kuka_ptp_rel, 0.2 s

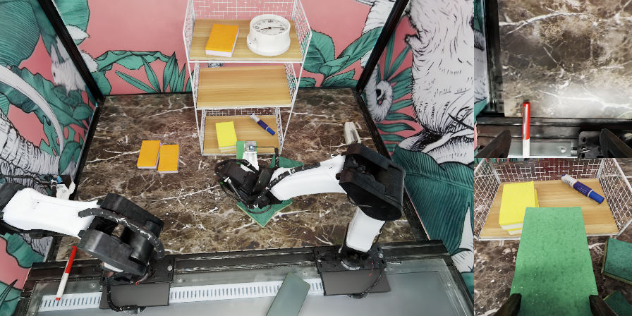R joints 64 99 53 -10 50 52, 279 -25 101, 83 -2 -55, -6 -100 -4, 53. L joints 73 61 51 -73 16 70, 98 451 147, 30 1 -95, 1 -100 -1, 79. Camera -190 38 838, 57 -4 -82, -6 -100 0

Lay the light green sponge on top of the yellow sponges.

R: PTP_REL {A1 0.59, A2 1.53, A3 2.24, A4 -0.66, A5 0.01, A6 0.21}
R: GRIP(12.1)
L: PTP_REL {A1 3.84, A2 1.29, A3 -1.31, A4 2.28, A5 -0.87, A6 3.73}
L: GRIP(79.8)
